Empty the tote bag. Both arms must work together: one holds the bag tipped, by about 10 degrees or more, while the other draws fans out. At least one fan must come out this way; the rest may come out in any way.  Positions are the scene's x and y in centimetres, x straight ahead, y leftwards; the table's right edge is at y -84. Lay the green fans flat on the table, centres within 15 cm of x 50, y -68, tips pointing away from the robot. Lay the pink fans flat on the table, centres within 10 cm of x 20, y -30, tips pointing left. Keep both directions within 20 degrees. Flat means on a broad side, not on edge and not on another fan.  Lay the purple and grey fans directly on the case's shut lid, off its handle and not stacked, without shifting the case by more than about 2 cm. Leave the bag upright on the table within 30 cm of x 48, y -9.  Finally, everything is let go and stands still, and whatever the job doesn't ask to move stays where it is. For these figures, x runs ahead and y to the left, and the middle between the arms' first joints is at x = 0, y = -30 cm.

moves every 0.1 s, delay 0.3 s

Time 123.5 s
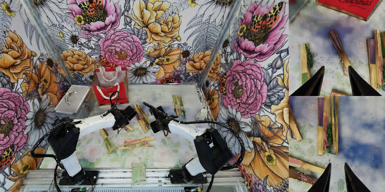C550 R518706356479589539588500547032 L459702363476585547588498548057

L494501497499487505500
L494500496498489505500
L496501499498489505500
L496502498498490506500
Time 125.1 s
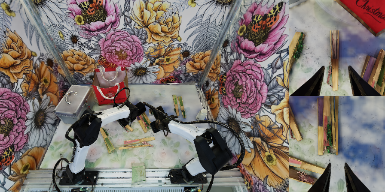C550 R518706356479589539588500547032 L462706370459584536563497577057

hold
hold
hold
hold
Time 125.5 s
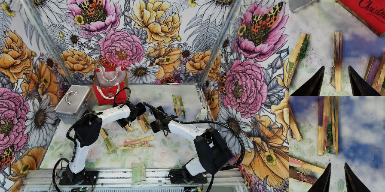C550 R518706356479589539588500547032 L461706369456583534563501578057

R498509504 L496512505
R496516506 L491520509
R495522508 L488527511
R496526507 L487528512
R498522504 L492519511
R498520504 L493513511
R498520504 L493510511
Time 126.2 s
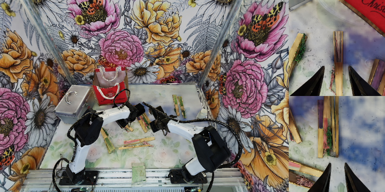C550 R517707358478589541588500547032 L459711370455583534563502578057

R498521504 L490511510
R499518502 L492509508
R500516501 L495510506
R500516501 L497511503
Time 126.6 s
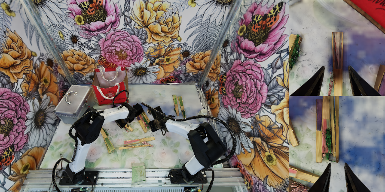C550 R516710360478589541588500547032 L457714372456583534563501578057

R500517500 L497512502
R502519497 L496511501
R503518496 L497510502
R503519495 L497510502
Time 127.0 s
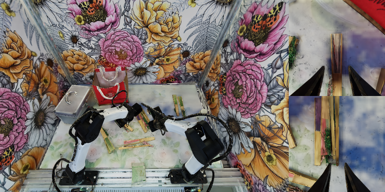C550 R515712362478588541588500547032 L456716373456583535563500578057

R504521494497500498500 L497510502
R504521493497500498495 L496509501500501500495
R504519493497500498495 L496507501499501500495
R504517494497500498492 L496505501500501500492
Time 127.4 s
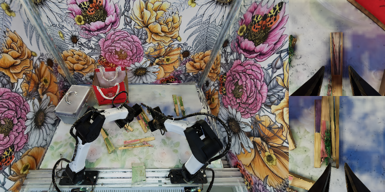C550 R515713363477588542588500547032 L456718374456583535563500578057

R504516494497500498492 L497504502500500500492
R504516493496500498492 L497504502500500500492
R504514493497500498492 L497503502500500500492
R503508496498500499492 L497503501499500500492
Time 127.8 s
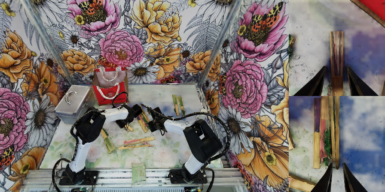C550 R515714362477588543588500547023 L456719373456583535563501578049

R501503499499500499493 L498502500499500500492
R500500501500500500494 L499502499499500500492
R499500501500500500495 L500502499499500500492
R499499501500500500495 L500502498499500500492
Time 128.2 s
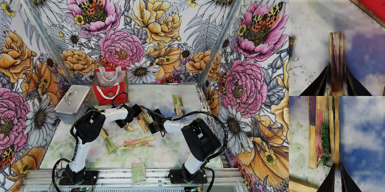C550 R516718361479589540588500547012 L455719374457583535563500578038

R499498501500500500495 L501502498499500500492
R500498501500500500495 L501502498499500500492
R500499501500500500506 L501502498499500500492
L501502498499500500495
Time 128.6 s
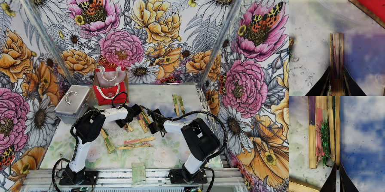C550 R516718360479589540588500547007 L455719374456583535563500578028

L501502498499500500495
R499498501 L501502498499500500506
L501502498
L501502498
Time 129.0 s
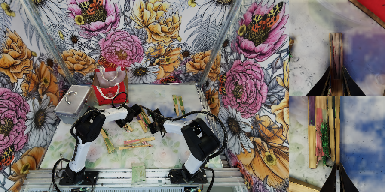C550 R516718360479589540588500547007 L455719374456583535563500578027

L500502499
hold
hold
L501501499
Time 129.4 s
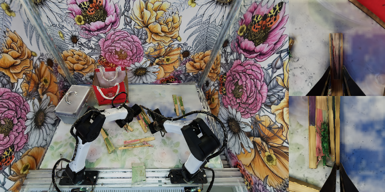C550 R516718361479589539588500547007 L455719374456583535563500578027

L501501499
R500483501 L501483499
R499466502 L501465500
R505451506503502497500 L493448500500498500500
R511442508505504495500 L487433502502496499500
R522456509505507491500 L478431501503494498500
R531475509504509487500 L471430501504492497500
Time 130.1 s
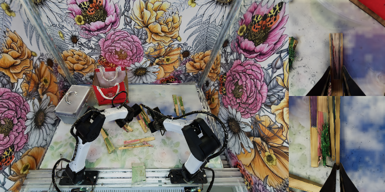C550 R515714361480590538588500547007 L454717374455583533563504578027

R537490509502510484500 L468434500505492497500
R530496505501508487500 L477450499504494498500
R529495510503507487500 L478452499504494498500
R530498514503508487500 L477450499505494497500
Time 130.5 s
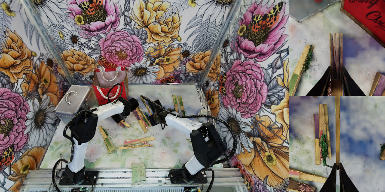C550 R518700366487588545591492542007 L448704374453583529559505581027

R535499517504509485500 L472443499506492497500
R527499514503507488500 L477448500507494496500
R527498514504507487500 L475450500507494497500
R528497516504507486500 L470454498506494498500
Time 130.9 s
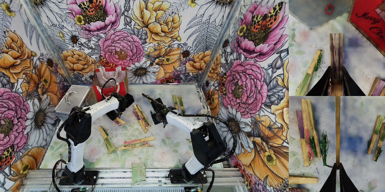C550 R526699369500588547592482534007 L441696373450583524554508584027

R534497519505509485500 L463453499505493498500
R528497514504507488500 L471457500506494498500
R528497514504507487500 L471456499506495498500
R529496516504507486500 L469457498506496498500
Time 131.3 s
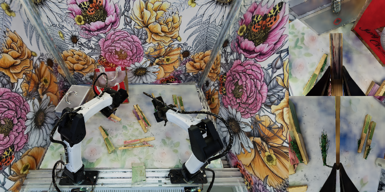C550 R533700374513586549592471527007 L433688373449583521548507588027

R533495520505509485500 L462456498506495498500
R528496515504507487500 L469460499507496498500
R525499514504507487500 L469460499507496498500
R524503514505507486500 L468461498506497499500
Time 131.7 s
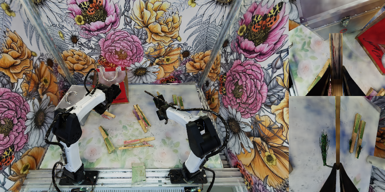C550 R541700378526583549590461520007 L423682373448583517541507591027

R526506516505509485500 L462459499506496499500
R529514516505511483500 L455462499507494499500
R530519517505512481500 L455467499507494499500
R522512513506509485500 L456473498507495499500
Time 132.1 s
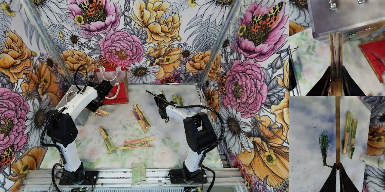C550 R547702382538579548586451514007 L413677374447584514535507593027

R515502508506507490500 L457477500507496500500
R510491506507505495500 L458479502508496500500
R507490505507504497500 L458481503508496500500
R506492504505503498500 L461483504508497500500
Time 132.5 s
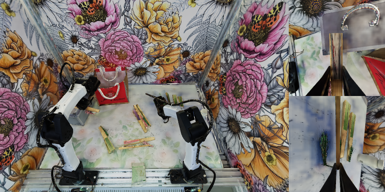C550 R553710385552573544578439509007 L398674373446584508526508596027

R506492503505503498500 L465483504508498500500
R505493502504503498500 L472484505508498501500
R504495501503502499500 L483484505507500501500
R502496500 L486484505507500501500
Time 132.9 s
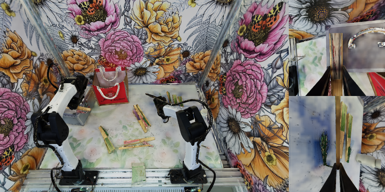C550 R554709386555571545577437506007 L384674373446584504519507598027

R501498500 L487484505507500501500
L485484506508499501500
L485484506508499502500
L487485507508499502500
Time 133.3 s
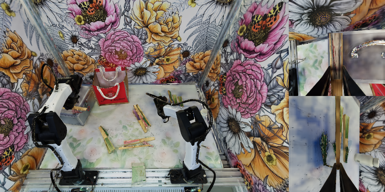C550 R555708386557569546576435502007 L378674373446584503517507598027

L488485507507500502500
L488485507507499502500
L488485507507499502500
L491485508507500502500
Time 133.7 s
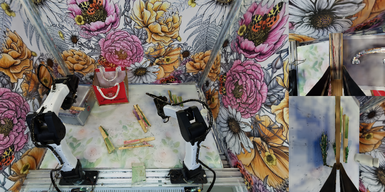C550 R556708387557568546576435502007 L374674373446584503515506599027

L493484508507500502500
R500501498 L495483508508500502500
R500501498 L496483508508500502500
R500501498 L496483507508500502500
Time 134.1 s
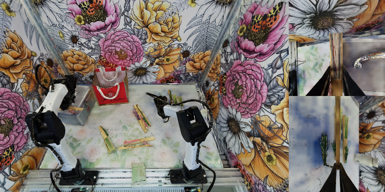C550 R555707387556568546576436502007 L372674372446584501514507599027

L496483507508500502500
L496484506507500501500
L497486504505500501500
L499489501504500501500
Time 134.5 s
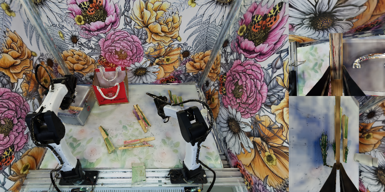C550 R556707386556568546576436502007 L372674373446584503514506599027

L500493499
L501495498
L501498498
L501501498
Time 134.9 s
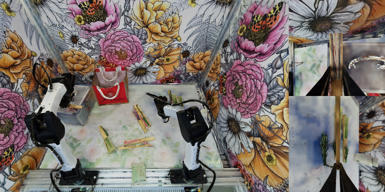C550 R556707386557568546576436502007 L371671375445584506514502599027

L500503498
L501503498
L501503498
L500502499
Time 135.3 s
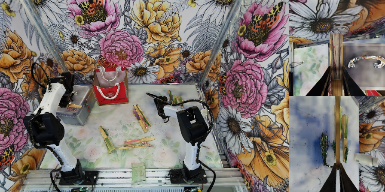C550 R556707386557568546576436502007 L371670374445583507514500599027

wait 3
R500513500 L500513500
R500525500 L500525500
R499527501 L500526500
R498527503 L499518504
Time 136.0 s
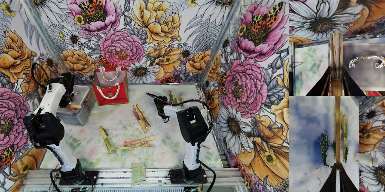C550 R556707386557568546576436502007 L371670374445583507514501599027

R498521504 L498505508504500501500
R498516503 L498499507504500501500
R498511503499500499514 L499498504503500501514
R497510502499500499511 L499498502502500500511
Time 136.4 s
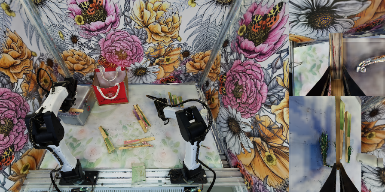C550 R556712385556568546577436502007 L371679373446584504514504599027

R497508502499500499524 L499498501501500500507
R497507502499500499517 L500498501
R498507502499501499510 L500486501
R498507502 L500474501
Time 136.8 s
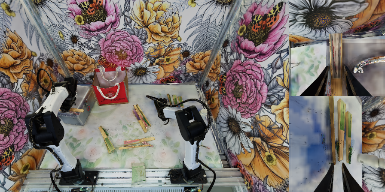C550 R556712386556568547577436501022 L371679374445584506514502599038

R498501502 L502460501501501500500
R498495502 L505455498
R498494503 L505471493496502499500
R498491503 L518489486493506498500
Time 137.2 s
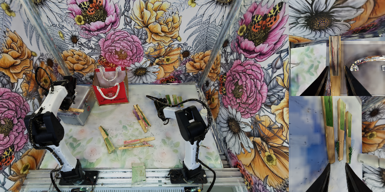C550 R556712386556568547577436501035 L371673375445583509514499599038

R498488503 L532505481491510497500
R498485503 L542506479492514496500
R497479504501500505500 L545501479495515495500
R496474505501500511500 L544500480497515494500
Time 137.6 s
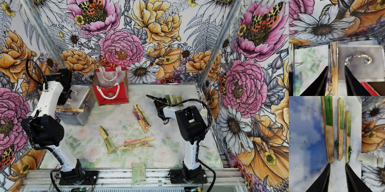C550 R556711385557569545576435502035 L373662374445583512516497599038

R496472504501500516500 L544504480497514494500
R493477503500499518500 L545510481496515494500
R491484500499498519500 L545513481495515494500
R487491497497497519500 L545514483495514494500
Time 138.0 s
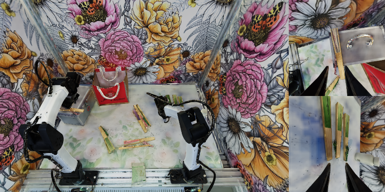C550 R555706385553571546579439502035 L386662368449584518531499595038

R484495496497496520496 L544516484495514494500
R483496496498495520500 L543518484496514494500
R482496496498495520500 L542520483496513494500
R481499494498495520500 L543519484496513494500
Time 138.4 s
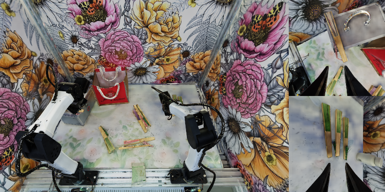C550 R554700385540579546589454503035 L400664362455586523547501588038

R480503491497494520500 L544519486497513494500
R480505489496494520500 L543520486497512494500
R477504488496493520495 L543520484497512494500
R473502488497492519495 L543519484497511494500
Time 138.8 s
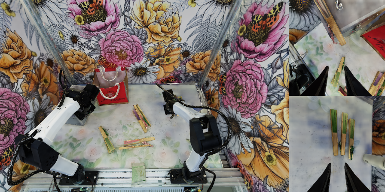C550 R551697384523585547595471506032 L413669356462589525561504579038

R471502486497491519500 L543519484497511494500
R465502482497488515500 L542519484496511494500
R459502479498486511500 L542519484496510494500
R455501477499484507500 L542519483496510494500
